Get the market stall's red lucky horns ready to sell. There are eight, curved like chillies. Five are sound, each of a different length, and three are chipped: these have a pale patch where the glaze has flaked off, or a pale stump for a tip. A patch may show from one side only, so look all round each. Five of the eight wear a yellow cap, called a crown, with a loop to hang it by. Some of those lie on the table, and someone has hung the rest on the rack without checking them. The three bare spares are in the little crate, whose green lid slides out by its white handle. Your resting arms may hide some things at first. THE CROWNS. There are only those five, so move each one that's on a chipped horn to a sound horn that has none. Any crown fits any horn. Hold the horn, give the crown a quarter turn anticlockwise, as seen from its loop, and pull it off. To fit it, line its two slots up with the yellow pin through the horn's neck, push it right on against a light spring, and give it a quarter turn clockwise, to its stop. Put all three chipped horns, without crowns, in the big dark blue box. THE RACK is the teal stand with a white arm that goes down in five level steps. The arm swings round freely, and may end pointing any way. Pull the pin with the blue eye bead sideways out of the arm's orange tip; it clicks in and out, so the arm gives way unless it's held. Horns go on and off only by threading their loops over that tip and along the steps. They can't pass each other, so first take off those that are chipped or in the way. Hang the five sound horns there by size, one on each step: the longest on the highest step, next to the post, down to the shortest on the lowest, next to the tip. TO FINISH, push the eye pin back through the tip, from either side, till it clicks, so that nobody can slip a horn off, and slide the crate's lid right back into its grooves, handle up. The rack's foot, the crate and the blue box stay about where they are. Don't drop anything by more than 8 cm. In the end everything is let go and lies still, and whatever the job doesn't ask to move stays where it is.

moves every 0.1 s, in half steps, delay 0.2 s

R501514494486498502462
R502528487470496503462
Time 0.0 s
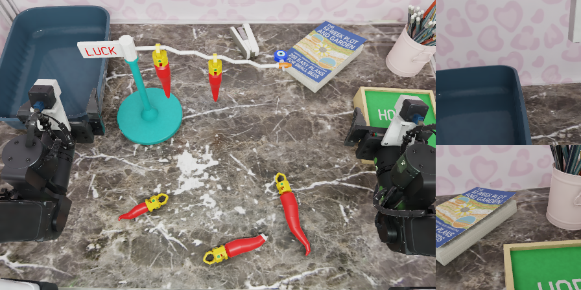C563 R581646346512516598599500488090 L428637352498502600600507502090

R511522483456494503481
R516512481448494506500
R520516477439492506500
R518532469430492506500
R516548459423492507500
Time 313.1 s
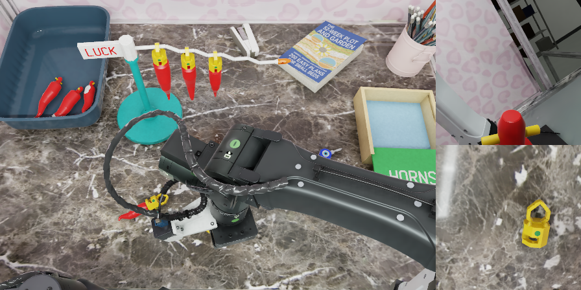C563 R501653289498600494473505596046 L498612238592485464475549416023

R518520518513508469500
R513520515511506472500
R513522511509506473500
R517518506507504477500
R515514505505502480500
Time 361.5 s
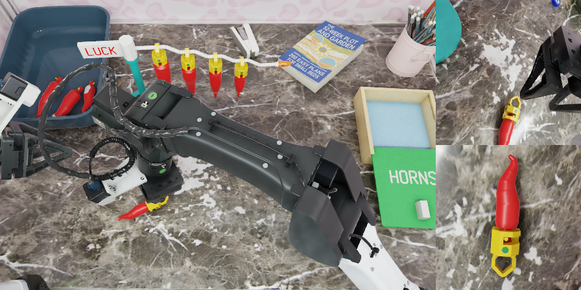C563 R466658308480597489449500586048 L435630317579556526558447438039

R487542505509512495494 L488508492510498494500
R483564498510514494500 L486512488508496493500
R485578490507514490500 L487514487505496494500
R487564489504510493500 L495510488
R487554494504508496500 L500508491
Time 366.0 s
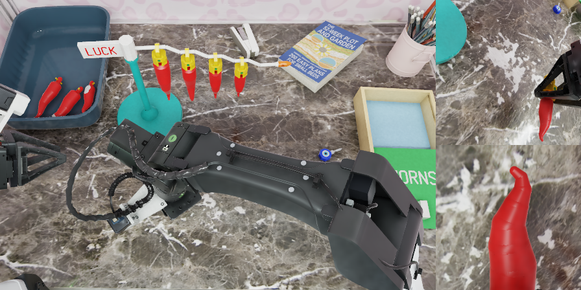C563 R475663307481597512438479576026 L432632315580552531558447439038

R512410530546468525490 L578492487477520497500
R507418530540472522490 L576490491480520499500
R511422528539474521490 L574486494482520500500
R512420526539474521490 L574482499486522502500
R514420525537474520490 L573482501486522502500
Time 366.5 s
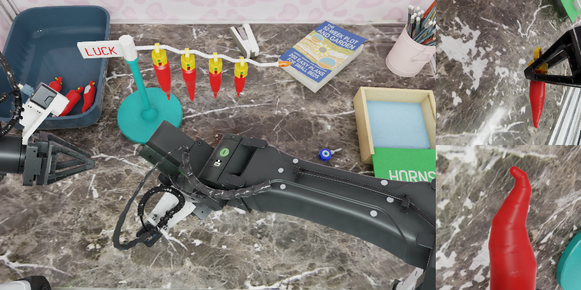C563 R481653308468591527427459555026 L446632312585552511547435440035

R515416523539474521490 L574484499487522500500
R513416524538474523490 L577484498485522499500
R514420521536474522490 L576482500487522498500
R511424519534476521490 L570482503490520497500
R507428517531480520490 L558484504493516496500
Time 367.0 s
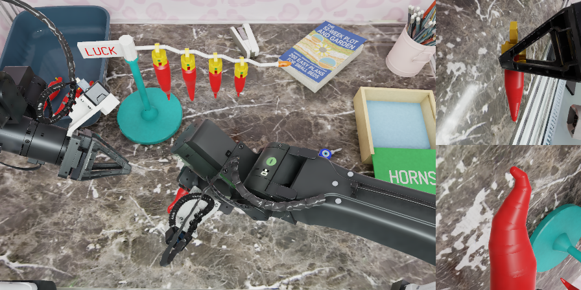C563 R488646310458583536423446535026 L463630308585551487535427441035

R503434513526482520490 L549486504495514497500
R499440511522484518490 L541486507499512497500
R498444508519486516490 L535486506501510498500
R496448507516488517490 L526486506501508498500
R496450507514492516490 L523488507503506499500
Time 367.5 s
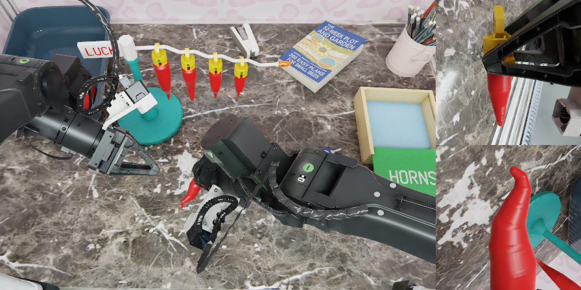C563 R492641311451577541423440521026 L474629307583549473527422444035

R500452509513494515490 L521488506503506499500
R500452509513496515490 L522490504504506497500
R503452508511498514490 L521490506504508497500
R501454507511498514490 L521490508505508498500
R497456505511498514490 L515490510505506498500
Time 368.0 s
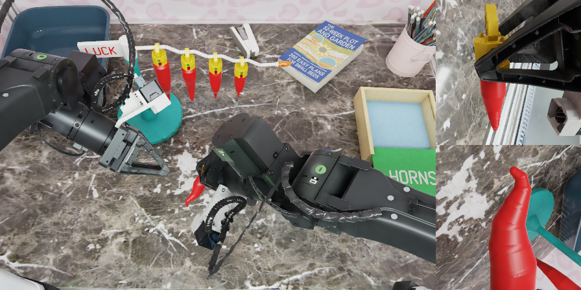C563 R494640312449575542423438516026 L478628306582548468524421444035

R495460506509498513490 L508490506505504498500
R495460506509498513490 L504490504
R492458507509498513490 L504490504
R492458507509498513490 L504490504505502498500
R492462507507498512490 L504490506505502498500
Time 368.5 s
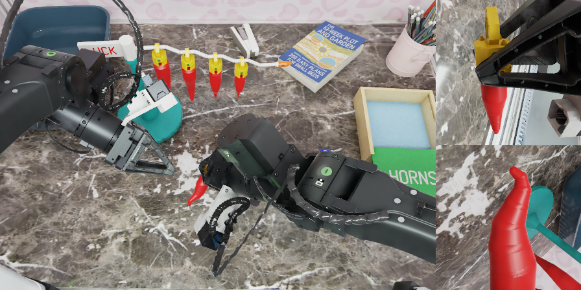C563 R495639311448574543424438516026 L479628307581547466523420444035

R493474505505498509490 L503492504
R494486504 L501496503
R496494503
R497496501
R499496502
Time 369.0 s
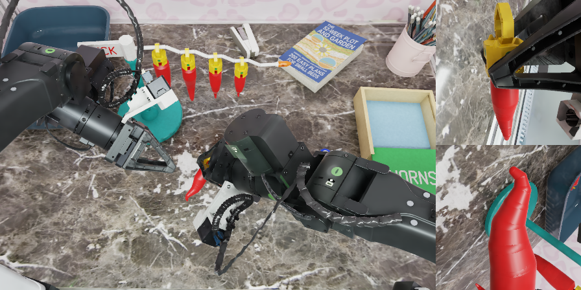C563 R494635312444570545427433513026 L480627307581547466522421443035

hold
hold
hold
hold
hold
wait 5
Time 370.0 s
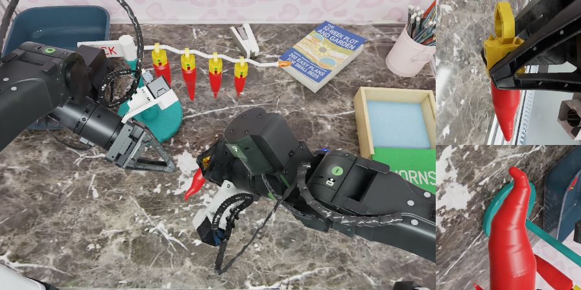C563 R494634312444569545427433513026 L480627307581547466522421442035

hold
L514504503498500495500
L529508505496500489500
L545516504494500486500
L547522503493500488500
L534522503494498490500
L530520503495498493500
L526518502496496496500
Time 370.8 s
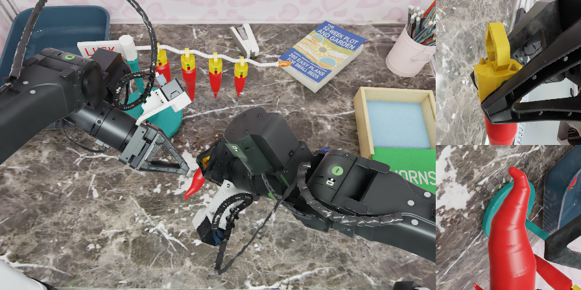C563 R494634312444569545427433513026 L486629307583542463516419444035

L527518495
L522518495
L516512495
L512508493501498498500
L512504490
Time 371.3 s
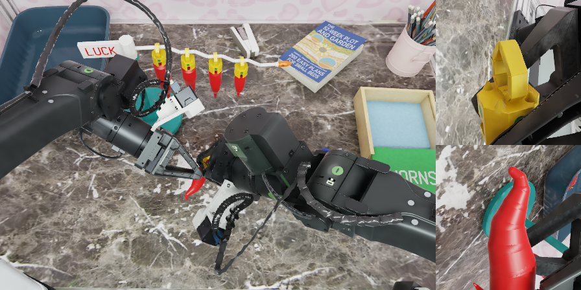C563 R494634313444569545427433513026 L491632306583540462515417446035

L511500487502500496500
L508498488
L504496493
L500492496
L499492497
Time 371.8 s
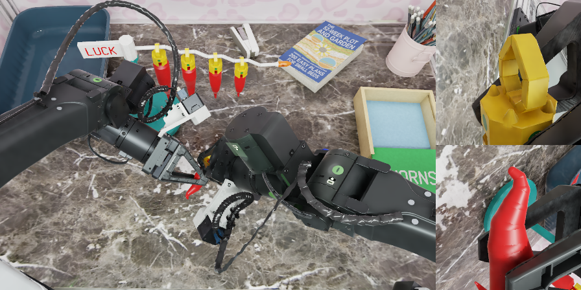C563 R494634313444569545427433513026 L493634304583540461516416448035

L499492497
L499492497
L499492497
L500496500
hold
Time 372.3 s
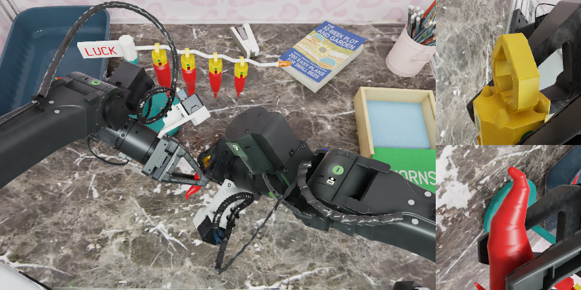C563 R494634313444570545427433513026 L493634304584539462515417447035

hold
hold
L500502500499500502465
L500502500499500502465
L501498498500502500480
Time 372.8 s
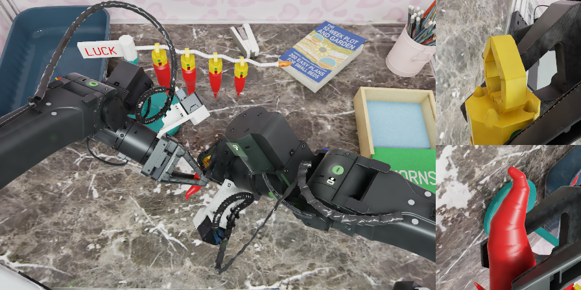C563 R494634313444569545427433513026 L493633304584539462515417446028

L501498498500502500480
L501498498500502500480
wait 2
R502502501501500498514
R500502500500500500512
R500502500500500500511
L503500504
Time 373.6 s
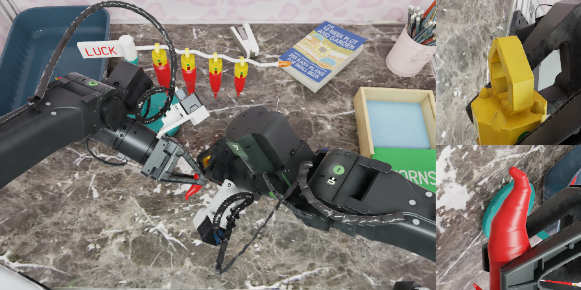C563 R494634313444569545427432513032 L493633304584540462515417446021

L500502504
L500502504
R512498490497500496500 L500502504
R526492479496500494500 L500502504
R539476470496500494500 L500502504
R547458463 L500502504
R540456468498502499500 L500500504
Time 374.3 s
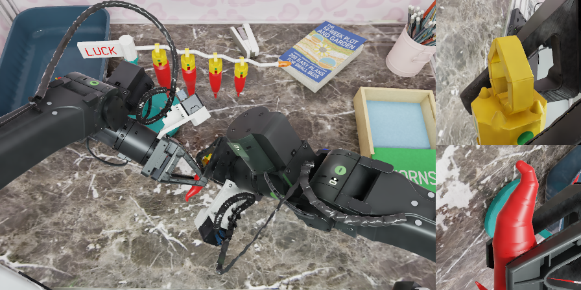C563 R495633312444570545427433513038 L493633303583540461515417446021

R529462477499504502500
R523478489497512505508 L503502513506490501490
R524488496496522509508 L507504521512482504490
R532492498494534517505 L505504522521472506490
R544498497494544521500 L503500521530464508490
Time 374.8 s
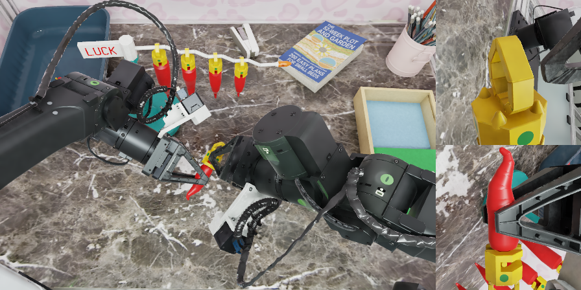C563 R501625308443567547430430514043 L493634305584539463515417446021

R551504496492550525500 L503496521537460507490
R551502501493552528500 L506494529539456506490
R549502504493554528500 L506496538542454505490
R549502504495554529500 L505496540542452505490
R549502504495554529500 L502496541542450505490
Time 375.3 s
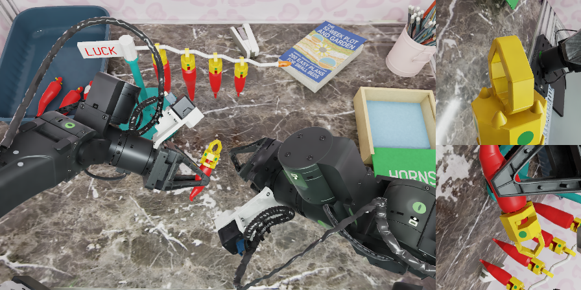C563 R509623307447561559445423532046 L494634304588546485527428437021

R552502503495554529500 L498494539543450503490
R554500504495556529500 L496494536541452502490
R554500504495556529500 L495492533538456501490
R556504503495556529500 L497492525530466499490
R560508501494556526500 L497494519522474500490
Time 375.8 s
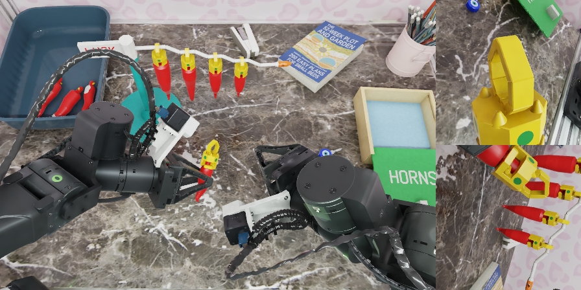C563 R516621307457554572472416546046 L495635305586549513543443430021

R561510499494556526500 L496492518516480499490
R563510500495554524500 L494492517513484497490
R563512500497554525500 L493490519511486496490
R563512500497554525500 L495492515508488497490
R557512502497554528500 L495490515508488497490
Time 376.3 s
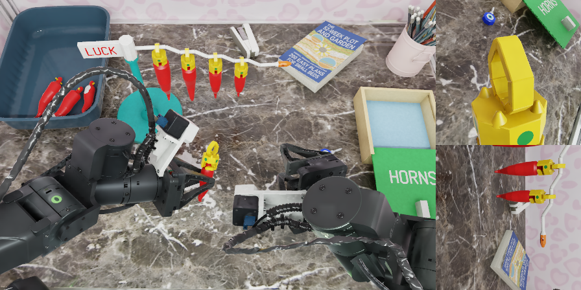C563 R524620307470550581502415553046 L495636305584549524549450429021

R555510505498554530500 L496490513508490497490
R551510510500552531500 L495492511506492496490
R546512511500552531500 L496494507505494498490
R542516514502550532500 L498498504
R543516517503550530500
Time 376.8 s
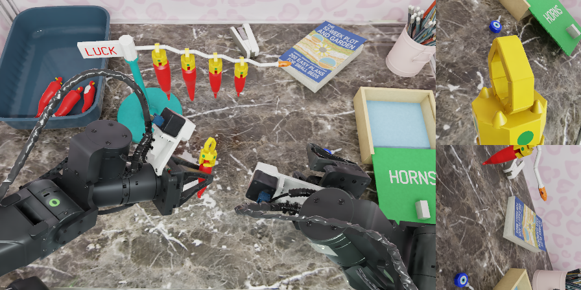C563 R532620308486548587534420550046 L495635306584547528551451429021

R545516518505550531500
R547520519505552531500
R547520519505552531500
R547522517504552529500
R547520517504550529500
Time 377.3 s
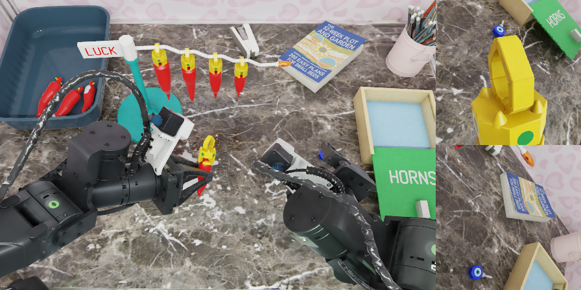C563 R537622311500546589561430537046 L494634307583547530552452430021

R546516516506550529500
R544510515506550532500
R541506516506550532500
R541504516508550533500
R543504517509552531500
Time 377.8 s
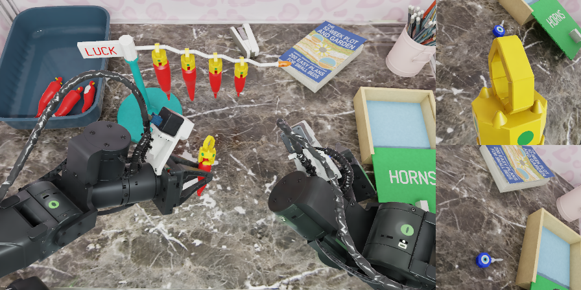C563 R543627315516549586581444517046 L494634307583546530552452430021

R544506515508550529500
R542506514508550529500
R540510513506550528500
R537514511506550528500
R532522511503550526500
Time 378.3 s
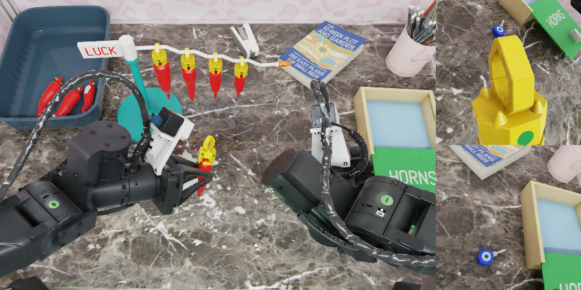C563 R549629319530553580592462490046 L494634307583546530552452430021

R528530511501550525500
R522538511499552524500
R516546508498552521500
R513550506498552521500
R513552506498554521500
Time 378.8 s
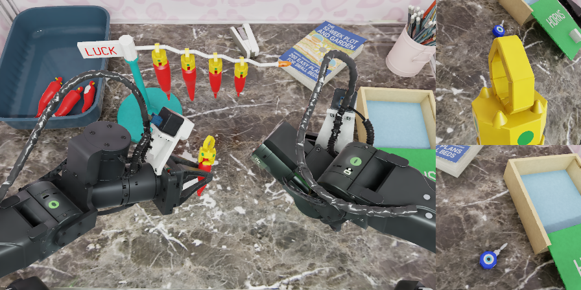C563 R552634323544558569590479461046 L494634307583546530552452430021

R513552504497554521500
R513552504497554521500
R513552502496554518500
R513552502494552517500
R513552502492552516500
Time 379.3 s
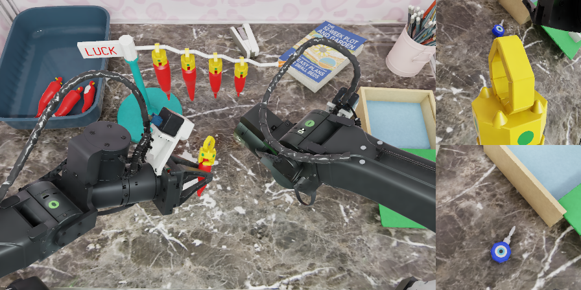C563 R551645328553566553575493434046 L495635307583547530552452430021

R513552500490552515500
R513550497488550514500
R512548493488546512500
R513538487488536507500
R515530483487530503500
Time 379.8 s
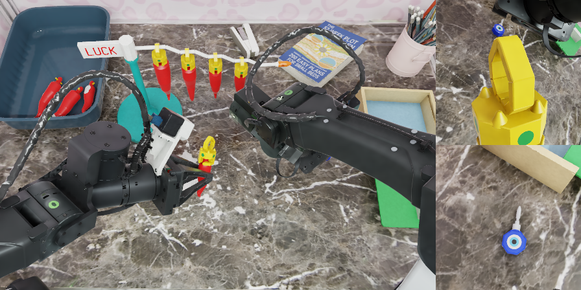C563 R550655333555576535551502414046 L494635307583547530552452430021

R517524484488524501500
R518522486487522498500
R519522485487520496500
R517520484487516496500
R520518483486514493500
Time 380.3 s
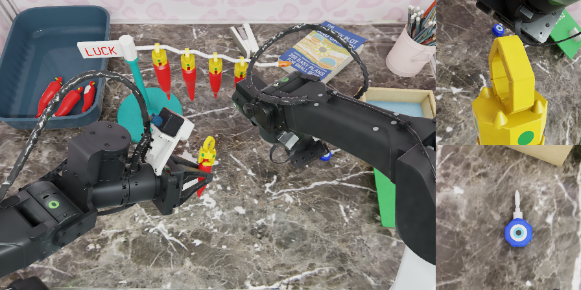C563 R550660335553581525535506406046 L494635307583547530552452430021

R521514486486512493500
R522510486487508491500
R522508482486506488500
R520506477486502488500
R519504476486502488500
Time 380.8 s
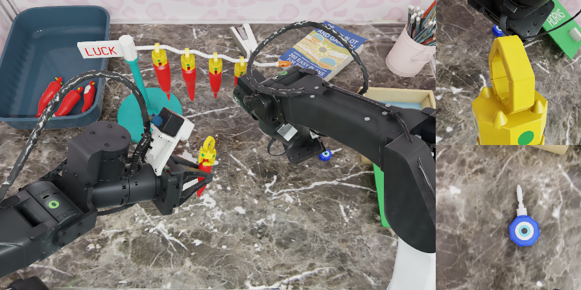C563 R550663337552583521528506404046 L494635307583547530552452430021

R520504477486502488500
R520504477486502488500
R519502480487500489500
R514500485491500491500
R510498489496500496500
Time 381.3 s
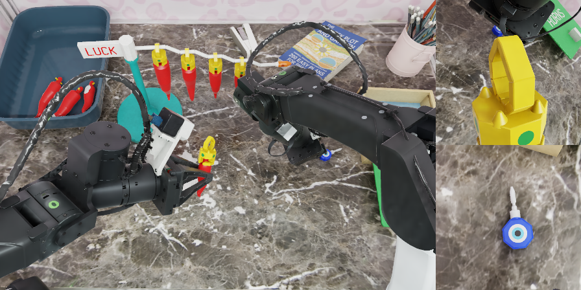C563 R551663336554582518527503404046 L494635307583547530552452430021

R507498495
R504498500
R503500499
hold
hold
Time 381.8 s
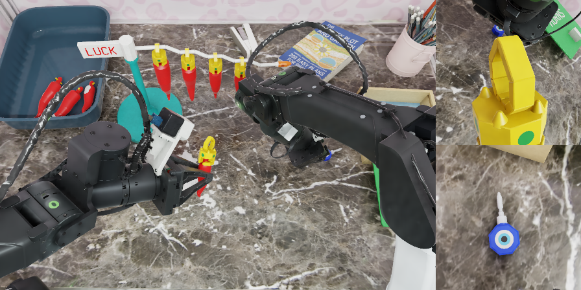C563 R552663334556581515527499404046 L494635307583547530552452430021

hold
R506512514504492500500
R512524526509484500500
R523536529509480500500
R528536534512478499500
R516516535514482503500
R510506534516486503500
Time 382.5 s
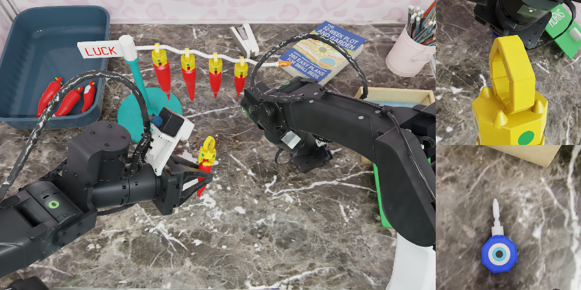C563 R556670334557581516531496405046 L494635307583547530552452430021

R506504532515488505500
R505500527513492504500
R508504524512494504500
R506502523512494504500
R506504519510496503500
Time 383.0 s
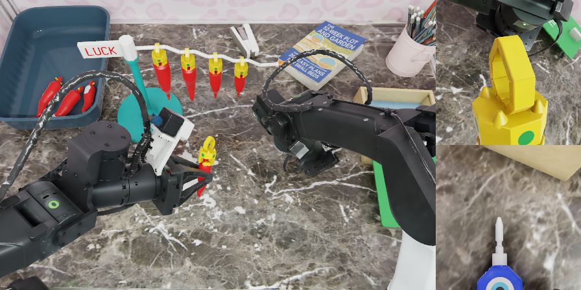C563 R560675336556580520537497407046 L494635307583547530552452430021

R505502518510496503500
R505500518508498502500
R505502513506498501500
R506508510
R508510506
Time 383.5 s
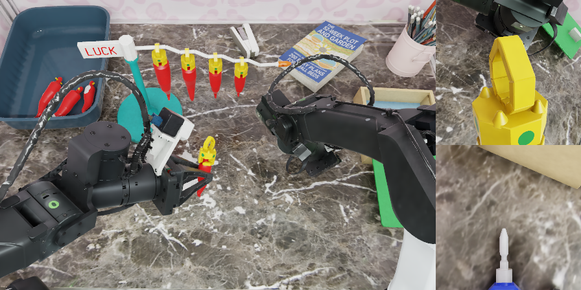C563 R562677337556580522537499407046 L494635307583547530552452430021

R506510505
R503510504
R501510503
R499510502
R499510502
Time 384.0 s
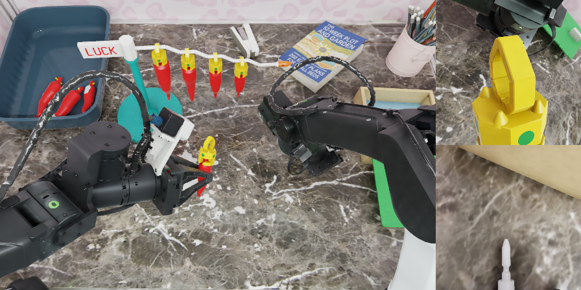C563 R563677337557578523538500408046 L494635307583547530552452430021

R497510501
R496510503
R495510502
R495510502
R495510502
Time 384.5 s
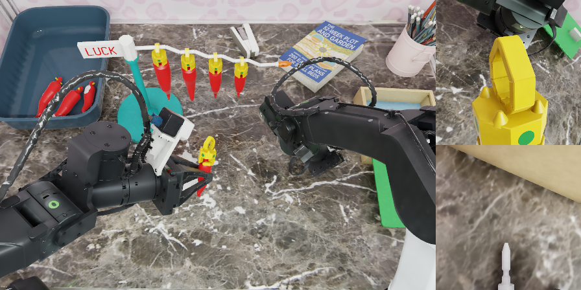C563 R564677338557578524539500408046 L494635307583547530552452430021

R495510502
R495510502
R495510502
R493506501
R494502499
R493502501
R493502501
R493502501500502504460
R493502501500502504460
R493502501500502504475
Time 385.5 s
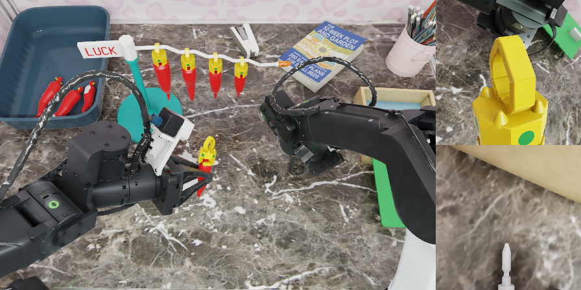C563 R564677338557578524539500408035 L494635307583547530552452430021

R490502502500502504475
R491502500500502504475
R491502500
R493502501
R492478498496498503490
R493456496494494504490
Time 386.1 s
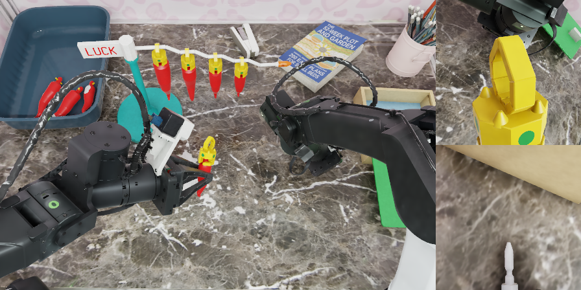C563 R564677337557579524538500408025 L494635307583547530552452430021

R488428501498480508490
R488400507508468511490
R489404513512468508490
R492416507513462509490 L520492523509488495490
R494438504513456511490 L540482546520476492490
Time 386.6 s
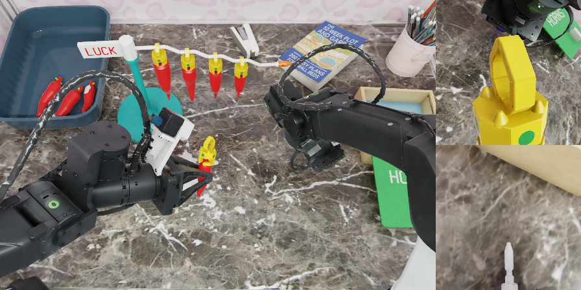C563 R561669338548584527543504410025 L494635307583547530552452430021

R497458501508464506490 L535484546518476491490
R496450509513466506490 L545488553521472490490
R491450513514464507490 L558488555523470489490
R494452504514462507490 L574492552525468490490
R494444504517462511490 L578490559525466490490
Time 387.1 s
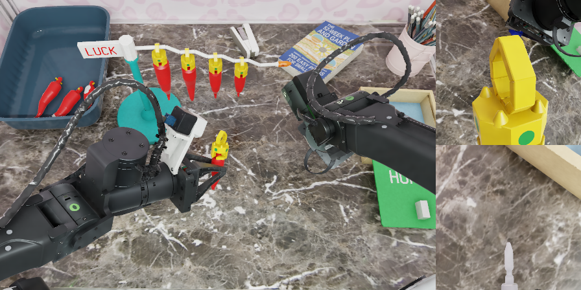C563 R559660337533586539559513421025 L502635310582543539556457430021

R492440507519462512490 L579470570529462486490
R490442506519462512490 L581454576534462481490
R490444506517460511490 L578458577536462482490
R489446504517460511490 L574468577534462486490
R487448505519462512490 L568476574532462489490
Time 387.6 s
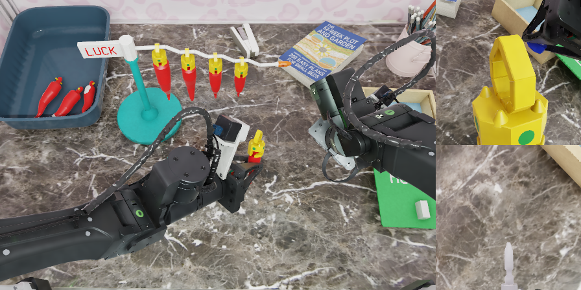C563 R558653336515586548572525435025 L518641315575538553565466432021

R487446505519460512490 L563478580532462494490
R485444504521460512490 L559482585533464496490
R487444505521462512490 L551486586530466497490
R485444504521462512490 L541494589529468501490
R485442504522462513490 L534498590528468503490
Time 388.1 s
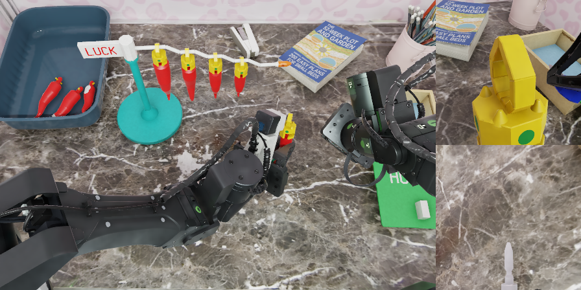C563 R556645334494584554580537452025 L533642327565527571576476439021

R486442502522462513490 L530498593528470503490
R487440503523464512490 L525502599527470504490
R487440503523466512490 L517506602526468506490
R487440503523466512490 L512508606526466506490
R495444506521474506490 L510508605526468506490
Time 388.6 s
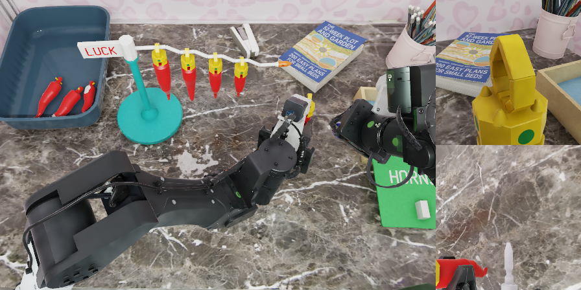C563 R555638333475579557582548469025 L543645342554518582584487448021

R499444511523482503490 L511510599524470505490
R502446514522490500490 L507510590521472506490
R502450514521492499490 L500508567516478503490
R502454514520494496490 L491508558514480503490
R502458514520496496490 L485508553512482499490
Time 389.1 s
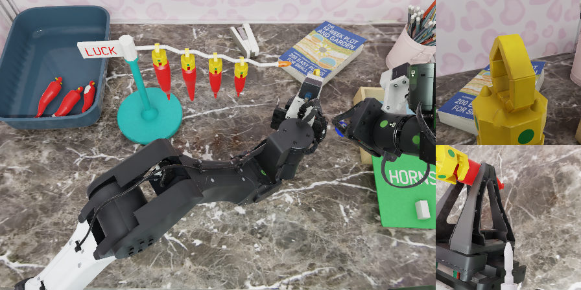C563 R555635333465575556581554478025 L548647359540507591591497460021

R502460514518496495490 L483508552513484497490
R502462514518496495490 L481512548510486498490
R502462514518498495490 L476514535507488499490
R503466513518498495490 L475514523503492499490
R504474511513500495490 L474514516501494498490
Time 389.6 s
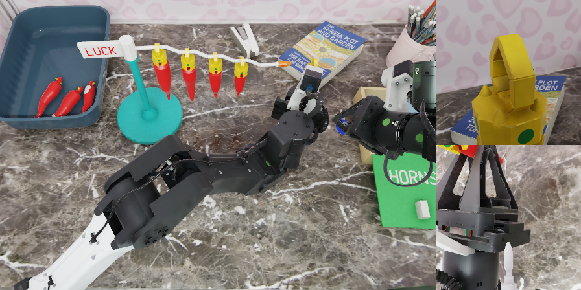C563 R555633333464574557581555480025 L548647366534501594594500466021

R504486511508500497490 L471518513
R503494508 L470518512
R502500505 L471510513501494498490
R501504503 L479498512502494496490
R501504503 L486490511503496495490
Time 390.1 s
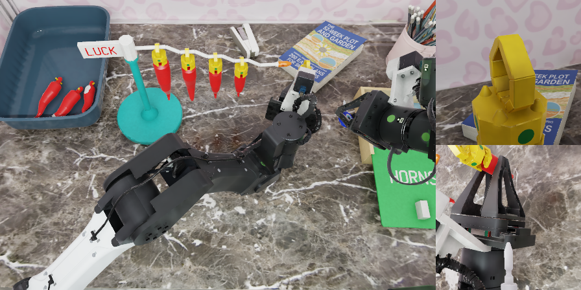C563 R555629334463570561582556485025 L545650368533502595595501467021

R502504501 L488488510503496495490
R502504501 L488490510502496496490
R500504500 L488490510502496496490
L488492510
L490492506
L494494504
